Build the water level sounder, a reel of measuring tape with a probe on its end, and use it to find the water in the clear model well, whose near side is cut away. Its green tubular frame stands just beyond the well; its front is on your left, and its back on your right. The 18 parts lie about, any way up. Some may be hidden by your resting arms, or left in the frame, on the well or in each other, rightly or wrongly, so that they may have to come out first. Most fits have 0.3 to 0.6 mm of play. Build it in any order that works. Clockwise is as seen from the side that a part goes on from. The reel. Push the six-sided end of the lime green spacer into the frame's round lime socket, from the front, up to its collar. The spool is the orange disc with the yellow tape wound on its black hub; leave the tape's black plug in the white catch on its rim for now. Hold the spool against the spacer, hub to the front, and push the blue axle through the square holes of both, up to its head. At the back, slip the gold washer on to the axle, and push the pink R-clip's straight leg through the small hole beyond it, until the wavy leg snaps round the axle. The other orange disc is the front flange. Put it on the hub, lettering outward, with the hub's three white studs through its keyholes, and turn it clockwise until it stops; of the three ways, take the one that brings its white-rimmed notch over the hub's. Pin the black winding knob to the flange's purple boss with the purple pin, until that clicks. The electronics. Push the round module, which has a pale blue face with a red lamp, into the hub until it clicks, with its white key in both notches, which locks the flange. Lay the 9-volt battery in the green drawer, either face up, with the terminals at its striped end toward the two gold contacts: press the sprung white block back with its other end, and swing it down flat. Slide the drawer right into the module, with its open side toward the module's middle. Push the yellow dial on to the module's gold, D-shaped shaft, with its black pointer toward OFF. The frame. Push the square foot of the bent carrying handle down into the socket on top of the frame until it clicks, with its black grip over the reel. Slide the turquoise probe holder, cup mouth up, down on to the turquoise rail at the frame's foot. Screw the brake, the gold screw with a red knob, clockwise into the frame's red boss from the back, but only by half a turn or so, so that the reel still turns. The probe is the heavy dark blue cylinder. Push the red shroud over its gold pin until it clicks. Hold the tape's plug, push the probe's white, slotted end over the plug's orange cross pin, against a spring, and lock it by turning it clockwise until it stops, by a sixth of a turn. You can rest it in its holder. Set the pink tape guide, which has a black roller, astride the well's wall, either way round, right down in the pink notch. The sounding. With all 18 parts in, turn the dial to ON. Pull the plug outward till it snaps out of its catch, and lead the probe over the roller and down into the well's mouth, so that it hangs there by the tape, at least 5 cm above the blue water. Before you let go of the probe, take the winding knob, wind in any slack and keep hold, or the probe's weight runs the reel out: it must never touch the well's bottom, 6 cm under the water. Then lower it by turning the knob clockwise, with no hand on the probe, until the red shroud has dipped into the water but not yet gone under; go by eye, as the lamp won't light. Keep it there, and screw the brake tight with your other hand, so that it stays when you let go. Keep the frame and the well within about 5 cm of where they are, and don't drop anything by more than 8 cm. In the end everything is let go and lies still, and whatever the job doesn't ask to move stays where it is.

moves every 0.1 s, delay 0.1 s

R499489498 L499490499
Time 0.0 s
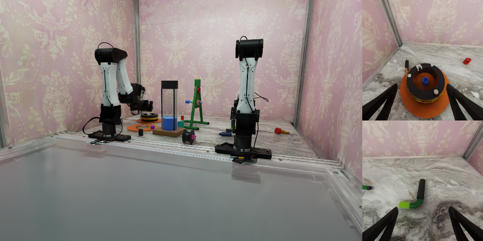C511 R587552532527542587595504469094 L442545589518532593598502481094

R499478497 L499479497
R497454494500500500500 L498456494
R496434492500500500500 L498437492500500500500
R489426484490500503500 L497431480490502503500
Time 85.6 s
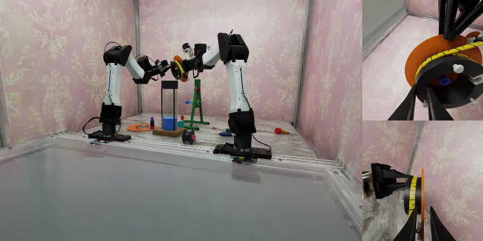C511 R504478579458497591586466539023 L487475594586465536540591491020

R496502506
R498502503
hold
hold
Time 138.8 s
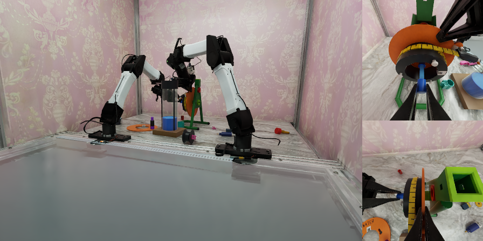C511 R513517553533571563589499455005 L501531567584533457456496410016

R497501501 L507503498505503498490
R497501501 L507503497504501497490
R497501501 L506503496503500498490
R497501501 L506502496504499499490
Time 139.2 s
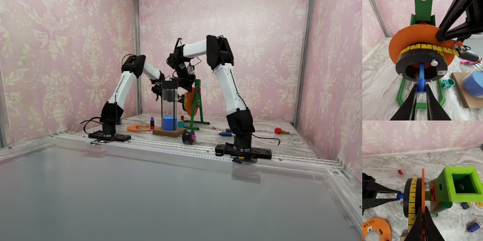C511 R514517553533571563589499454005 L501532567584533458456498410016

R497500502 L505499497505499503490
R497500502 L505498497505500505490
R497500502 L506498498505502505490
R497500502 L506498500505503505490
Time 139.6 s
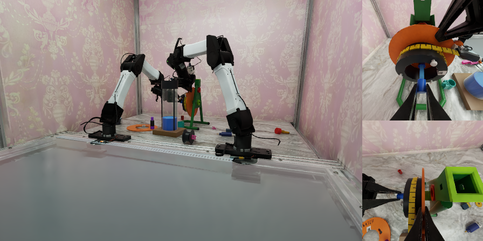C511 R514517553533571563589498455005 L501532566585533459457499410016

R497500502 L507499500504505503490
R497501502 L507501501502506500490
R496501502 L506503500500504497490
R496501501 L505504498500503495490
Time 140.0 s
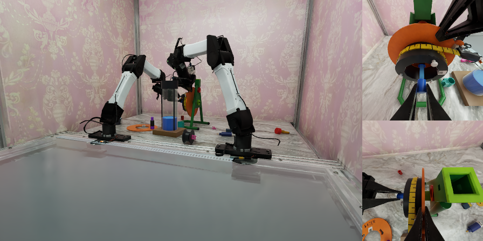C511 R514517553533571563589500454005 L501531567582537457454499411016

R496501501 L504504497500500494490
R496501501 L504504495499497494490
R497501501 L503502495500496497490
L502499497503496501490
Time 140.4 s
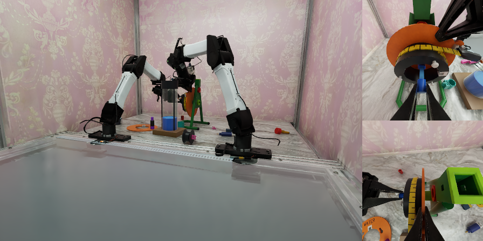C511 R513517553532571563590499456005 L502532566584533457455499411016

L502497498503498504490
L503496499504500506490
L503497500503502504490
L503499501502503501490
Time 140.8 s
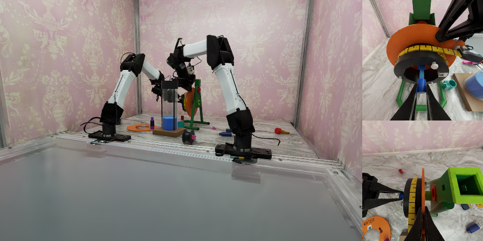C511 R513517553532571563590499456005 L502532566585535459457500410016

L502501501
L502501500
L502501500
L502501500
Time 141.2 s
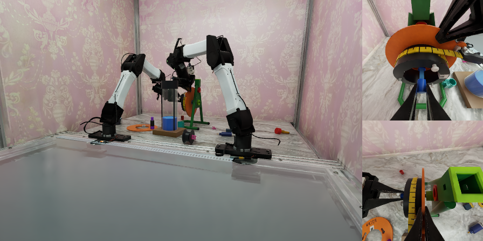C511 R512517554531570564589502455005 L502531566583537459455501411016

R506501497498500498496 L501502500
R507500497498500498496
R507500497498500498496
R506500497
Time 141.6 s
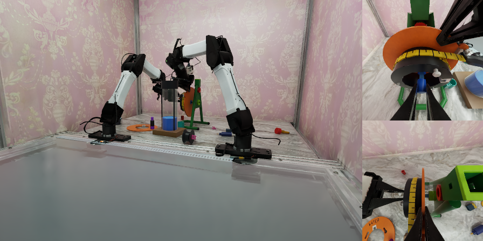C511 R511517554530570565590502456005 L502531566583536458455501411016

R506500497
R505500497
R505500497
R505500497
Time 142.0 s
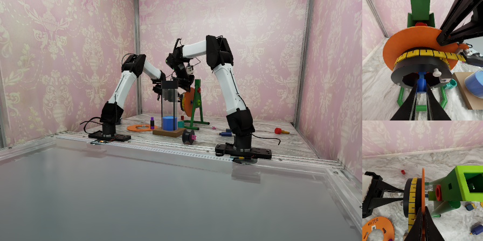C511 R511517554530570565590502456005 L503532566583535458454501411016

R504500497
R504500497 L503501498
R504500497 L507501496
R504500497 L507501496
R503500497 L509501495
R502500498 L509501494
L509501494501500501490
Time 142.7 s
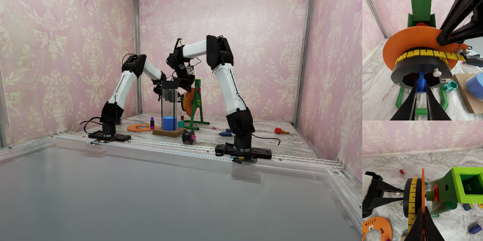C511 R513517553532570564590500456005 L504532565584533457454500411016

L509501493
L512502492
L514502491502501501490
R498500500 L514502491
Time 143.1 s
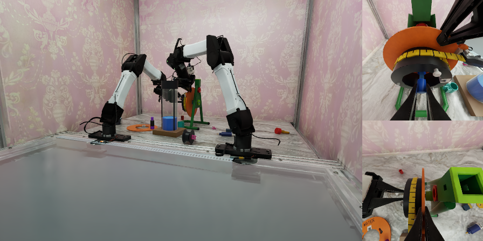C511 R513517553532570563590499456005 L505532565585532457455500411016

R497500501 L512502492502501501490
R496500501 L511502492503501501490
R496500501 L510501492503501502490
R496500501 L510502493503502502490
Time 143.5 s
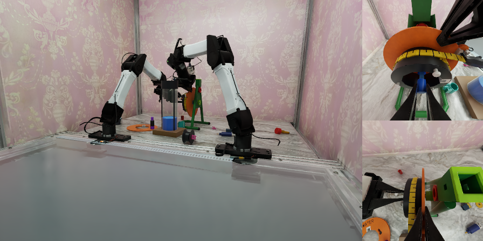C511 R514517553533570563590499455005 L505532564585532458456500410016

R496500501 L510502493502502502490
R496500501 L510502493502502502490
R496500501 L510502493503502502490
R496500501 L510502493503502502490
R496500501 L510502493502502502490
R496500501 L510502493503502502490
R496500501 L510502492502502502490
R496500501 L510502493503502502490
R497500501 L510502493503502502490
R497500501 L510502493502502502490
R498500501 L510502492502502502490
R498500501 L510502493503502502490
R498500501 L510502493503502502490
R498500501 L510502493503502502490
R498500501 L510502493502502502490
R498500501 L510502493502502502490
R498500501 L510502493503502502490
L510502492503502502490
L510502493502502502490
L508499495502501502490
L505496497502501503490
L506496497501501503490
L506497497500501503490
L506497497502501501490
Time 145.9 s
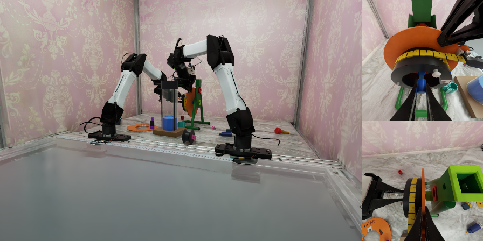C511 R514517553533570563589500454005 L505532564585533458456499410016

L506498497504501500490
L506497497504502500490
L506497497504502501490
L506498497504502500490
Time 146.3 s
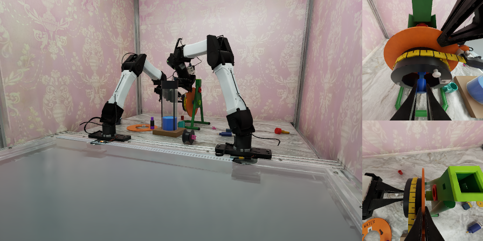C511 R514517553533570563589500454005 L505532564584533458455500411016

L506498497502502499490
L505499497
L505499496501500498490
L505499496502499499490
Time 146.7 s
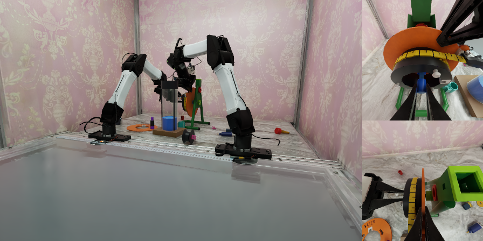C511 R514517553533570563589500454005 L505532564584533458455501411016

L504499495502498500490
L504497496503498502490
L504496496504499504490
L504496498504501504490
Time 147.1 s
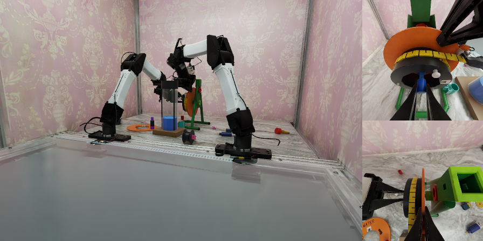C511 R514517553533570563589499455005 L506532564585532459456501410016

L505495498504503505490
L505496499503504503490
L505498500501505500490
L504500499500503497490
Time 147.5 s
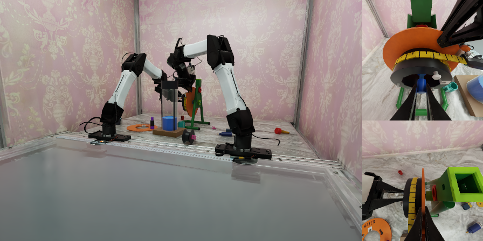C511 R514517553532570563589500454005 L506531564583536458454500411016

L504501498500502495490
L502502497500499495490
L501502496499497495490
L500499496501495498490
